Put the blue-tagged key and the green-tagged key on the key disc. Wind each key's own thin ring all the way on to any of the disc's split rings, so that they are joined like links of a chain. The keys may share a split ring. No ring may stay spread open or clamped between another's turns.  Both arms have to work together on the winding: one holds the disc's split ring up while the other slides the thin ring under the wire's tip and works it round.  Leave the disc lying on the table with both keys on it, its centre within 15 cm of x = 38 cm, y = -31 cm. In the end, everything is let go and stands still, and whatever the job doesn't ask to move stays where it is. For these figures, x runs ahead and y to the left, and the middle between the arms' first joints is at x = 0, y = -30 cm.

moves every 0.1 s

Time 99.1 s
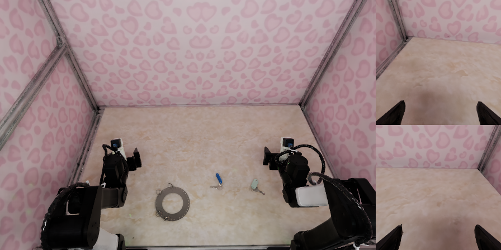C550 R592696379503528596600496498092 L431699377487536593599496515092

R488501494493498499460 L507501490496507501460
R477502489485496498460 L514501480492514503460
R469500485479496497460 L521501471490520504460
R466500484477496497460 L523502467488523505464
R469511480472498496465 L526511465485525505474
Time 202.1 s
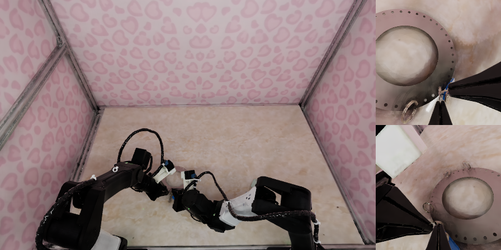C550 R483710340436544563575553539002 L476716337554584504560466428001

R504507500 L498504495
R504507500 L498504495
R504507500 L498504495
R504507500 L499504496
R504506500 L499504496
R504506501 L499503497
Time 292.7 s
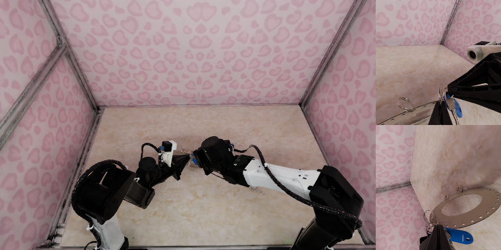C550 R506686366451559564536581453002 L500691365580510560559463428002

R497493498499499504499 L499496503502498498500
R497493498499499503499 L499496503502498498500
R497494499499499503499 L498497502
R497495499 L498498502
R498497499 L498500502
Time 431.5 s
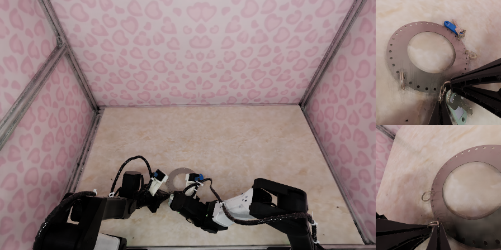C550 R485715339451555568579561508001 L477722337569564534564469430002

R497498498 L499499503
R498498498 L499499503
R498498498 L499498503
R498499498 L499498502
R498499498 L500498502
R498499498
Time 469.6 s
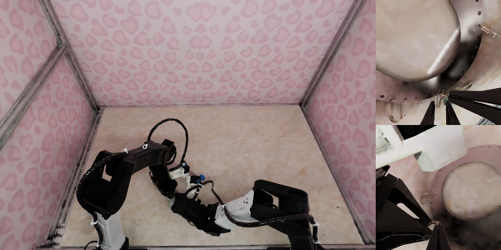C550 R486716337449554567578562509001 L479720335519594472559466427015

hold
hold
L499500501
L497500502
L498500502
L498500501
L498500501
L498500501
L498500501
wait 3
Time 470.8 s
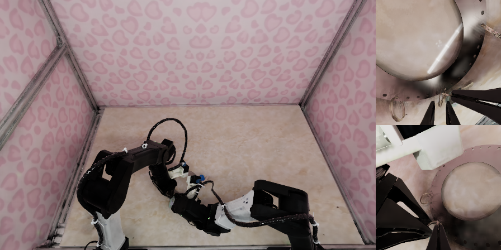C550 R486716337449554567578562509001 L478720336519594472560466427015

hold
L500500500500501500495
L500500500500500500495
L500500500500500500494
L500500500500500500495
L500500500500500500495
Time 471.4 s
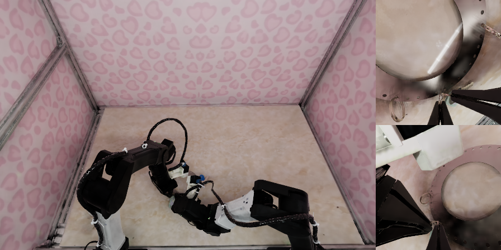C550 R486716337449554567578562509001 L478720336519594472560466427003

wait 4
L500500500500500500505
hold
hold
hold
R500497501500501500499 L500498500504498495500
R501493501499501501499 L501495501509495489500
R501490502 L501492501513493484500
R502487502498502502499 L502489502516492482500
R503484503498503502499 L505488503516491481500
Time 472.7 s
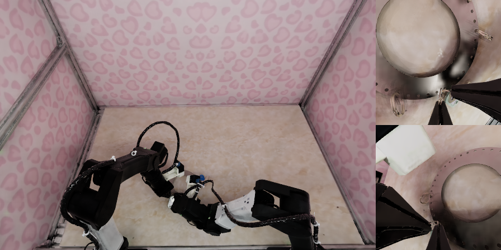C550 R485714337448553566577563510001 L477719335533593484560466428002

R505485504498504501499 L507488504516491480500
R506486505497504501499 L508488506516491479500
R506486505497504502499 L508488506516491479500
R507486506497505502499 L509487507517491478500
R507486507497505502499 L509486508517491478500
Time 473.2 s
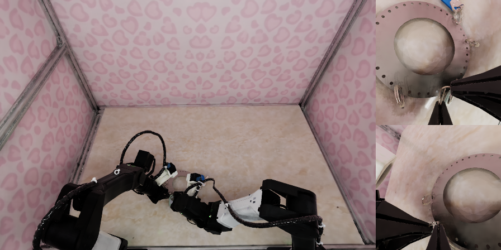C550 R485711337447554565576565508001 L477717334553585504561465429002

R507485508497505502499 L510485509518491478500
R508484509498505502499 L510483510518491478500
R507486508498505502499 L509485510514494483500
R506488508499505502499 L508486510510497488500
R505490508499505501499 L507488509507499493500
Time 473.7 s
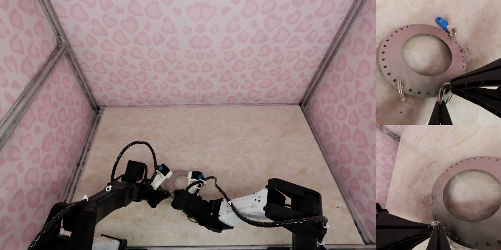C550 R486709337448555565575566505001 L479715335565573520561465429002

R504491506499504501499 L506490507506500494500
R503491505500504502499 L506491505505500495500
R503491504500503502499 L506492505505500495500
R502491504500503502499 L505492504504500496500
R501493503 L504494503503501497500
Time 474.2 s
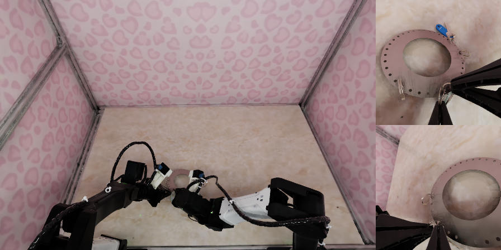C550 R487707338449555566575566503001 L480713336568570523561465429002

R500496502 L502496502
hold
hold
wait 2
R502495503497502504499 L503495503504498495500
R505489507495505507499 L506489506507496491500
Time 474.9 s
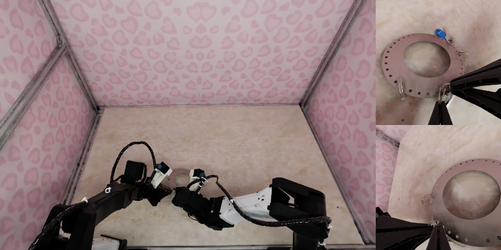C550 R488706339450554567574567501001 L480713337569567525560465428002

R507484509492507510499 L508484509510494487500
R507482510491508512499 L509480512512493485500
R507482511490508513499 L510480513512493484500
R506483511489508513499 L510480514512492484500
R506482511489508514499 L510479515512492484500
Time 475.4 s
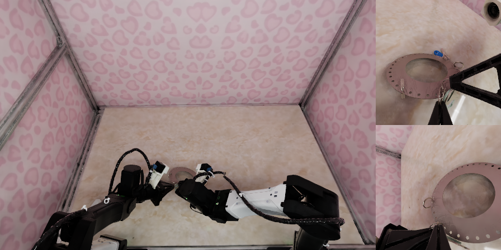C550 R491700343449555567564576486001 L483707340577549540560464428002

R507482511489509513499 L509477517513491484500
R505488507492506510499 L507483513509494488500
R502493504495504507499 L504488510507495493500
R499496502497502504499 L502492508504496497500
R498499501498501502499 L501495506503497499500
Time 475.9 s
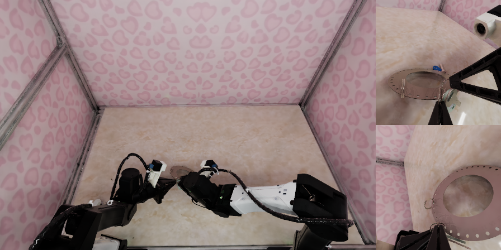C550 R493696346449555567555580476001 L485703343580537547559463428002

R498500500 L501497505502498500500
R498501499 L501498504
R498501499 L501499504
R498501498 L500499503
R497501498 L500499502
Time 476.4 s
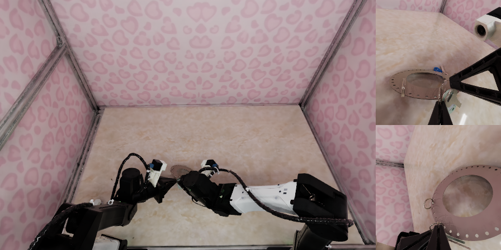C550 R493696346450555567554580475001 L486703344580536548560463428002

R497501498 L500499502
R497501498
R498501499
R498501499
R499501499
R498501499
R499501499
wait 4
R501495506499501502499 L502494507502499498500
R503490513498502504499 L505488514503498496500
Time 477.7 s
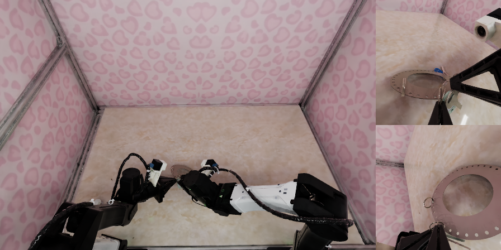C550 R494696347450555566554580474001 L486702345580535549560464429002

R505484518497503505499 L507482520505497494500
R505479520496503506499 L508476524507496493500
R505476519496503507499 L509473524508497492500
R506475518496504507499 L509472523508497492500
R509477518496504508499 L513473523509498491500
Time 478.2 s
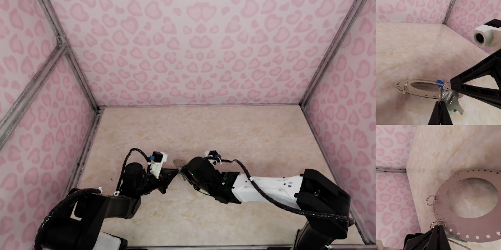C550 R496691355450556566549581468001 L488698353579528555562463430002

R512480519495504508499 L516476524509498491500
R513483518495504508499 L517479523509498491500
R511484515496504508499 L515479520509498492500
R508484512497503507499 L512479517509498493500
R505485507499502506499 L508481511508498494500
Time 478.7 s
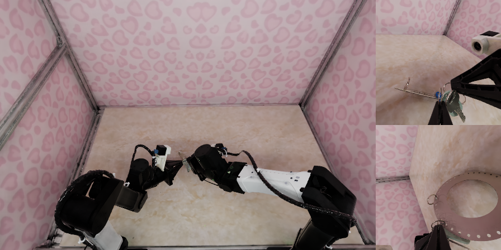C550 R500688363449556565541582461001 L493695361579520559561462431002

R505487506499502505499 L508483509507499495500
R506489505499502504499 L507484508506499495500
R506489506499502504499 L508484509506500496500
R506489505499502504499 L508485509507500496500
R506490505498501503499 L508485509507500496500
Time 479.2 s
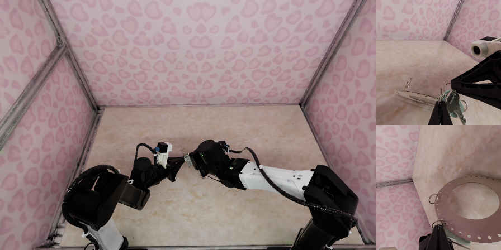C550 R502686366449555566537583459001 L495693364578515561561462431002

R506491505498501503499 L508486508507500496500
R504492502 L506487506505500496500
R502493499 L505488503505500497500
R502494498 L504489501504501498500
R502494498 L503490501504501498500
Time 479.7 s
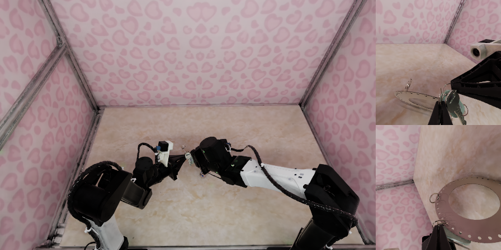C550 R503685367449555566535583457001 L496692366578513562561462431002

R502495498 L503490500504501498500
R502495498 L503490500504501498500
R502496498 L503490501504501499500
R501498498 L502493501503501499500
R501500499 L501495501
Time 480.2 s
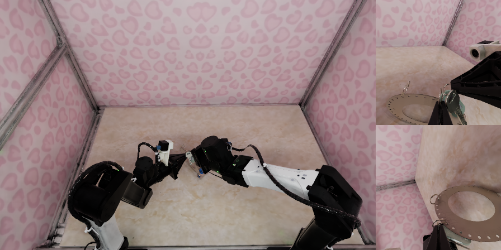C550 R504683367448554566534584458001 L497690366578510562560463429002

R500502498 L500497500
R500503498 L500498500
R500503498 L500498500
R500503498
R500503498
R500503499
R500503499
R500503499
R500503499
R500503499
R500503499
R500503499
R500503499
R500502499
R500502499
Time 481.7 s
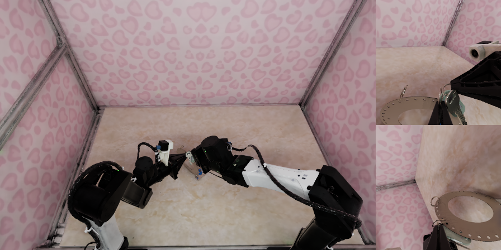C550 R504683367448554566534584457001 L497690366578510561560463429002

R500502499
R501500500498502502499 L501496501502499499500
R503498501496504504499 L502494501503499497500
R504496501494505507499 L502492502504498496500
R504494502493506508499 L503489502505497494500
R505492503492507509499 L502487503505496494500
R505491504492508509499 L502486504505495493500
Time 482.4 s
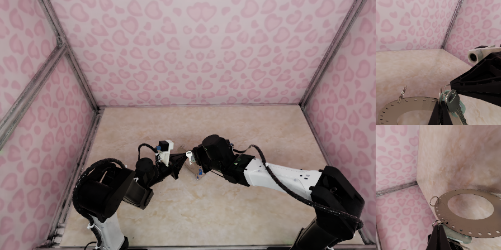C550 R505682367448555565526583451001 L498689366579505562559464428002

R504493504494506508499 L501487503504496494500
R503495503496504506499 L500490503503496495500
R502496503498503504499 L499492502502497496500
R502497503499503503499 L499493502501497497500
R502498503 L499494502501497497500
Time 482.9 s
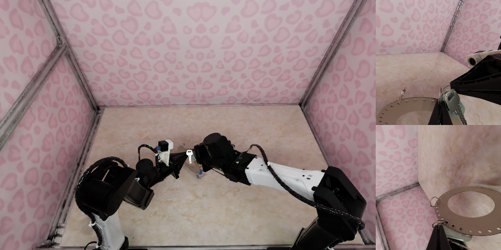C550 R505681367448555565521582447001 L498688367578502562559464428002

R502498503 L500494502501497497500
R501498503 L499494502501497498500
R501499502 L499494502502498498500
R500499502 L499495501
R500499502 L499495501
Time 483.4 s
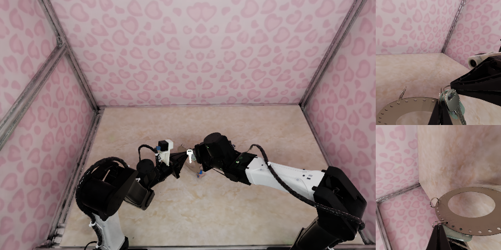C550 R505681368448555565519582446001 L499688367577502564560463429002

R500499501 L499495500
L499495500
L499495500
L499496500
L500496500
L500496500
